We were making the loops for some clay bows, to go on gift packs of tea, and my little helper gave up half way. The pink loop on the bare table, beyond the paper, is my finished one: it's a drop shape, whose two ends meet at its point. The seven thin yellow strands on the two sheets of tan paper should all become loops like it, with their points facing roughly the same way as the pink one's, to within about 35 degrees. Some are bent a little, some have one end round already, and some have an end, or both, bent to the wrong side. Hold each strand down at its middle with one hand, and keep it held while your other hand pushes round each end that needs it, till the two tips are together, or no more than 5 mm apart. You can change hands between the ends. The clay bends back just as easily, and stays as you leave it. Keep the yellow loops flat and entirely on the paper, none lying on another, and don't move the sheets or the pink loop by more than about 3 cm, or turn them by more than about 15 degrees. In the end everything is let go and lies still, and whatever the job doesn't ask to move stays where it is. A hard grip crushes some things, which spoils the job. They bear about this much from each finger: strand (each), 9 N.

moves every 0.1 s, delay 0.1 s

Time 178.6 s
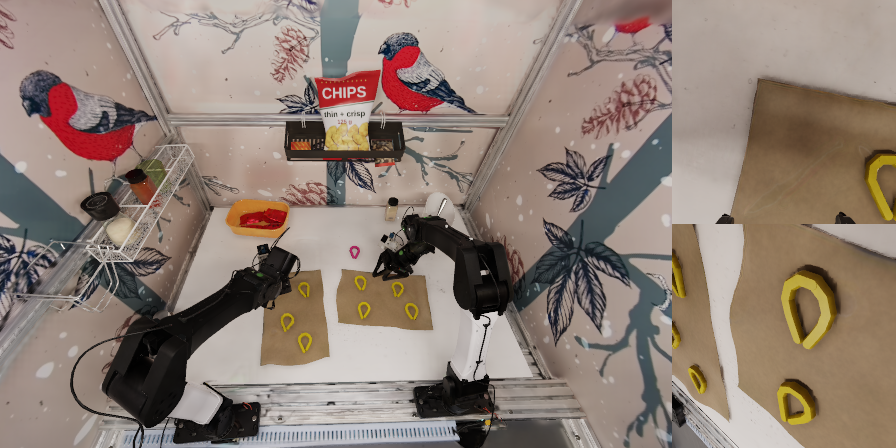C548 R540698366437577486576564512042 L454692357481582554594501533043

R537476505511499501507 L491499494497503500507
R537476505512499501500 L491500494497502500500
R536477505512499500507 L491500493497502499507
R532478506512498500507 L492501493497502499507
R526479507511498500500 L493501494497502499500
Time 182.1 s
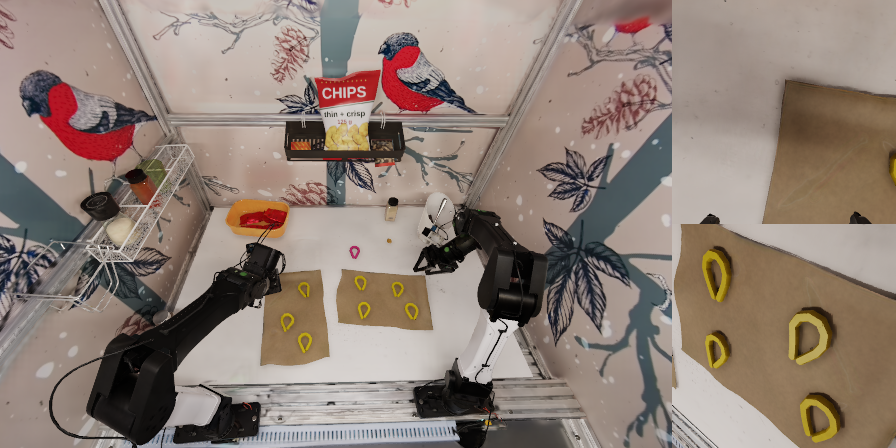C548 R571690367442581497579558520055 L447689355482583552595501530056

hold
hold
hold
hold
hold
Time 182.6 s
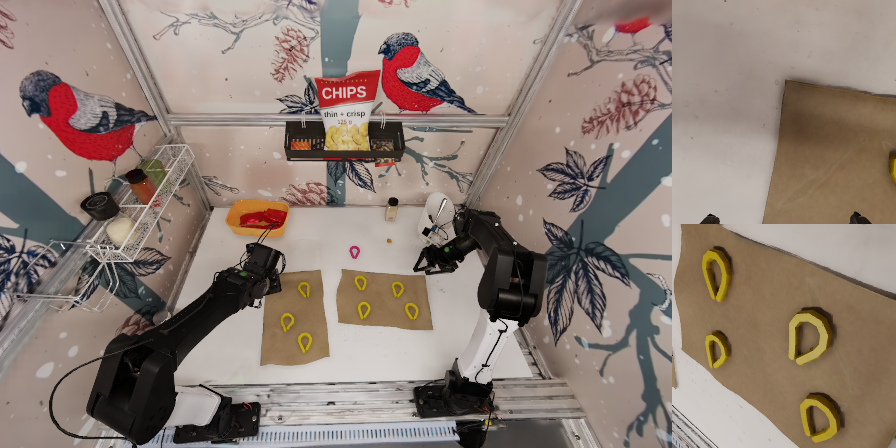C548 R571690367442581497579558520055 L447689355482583552595501530056

done
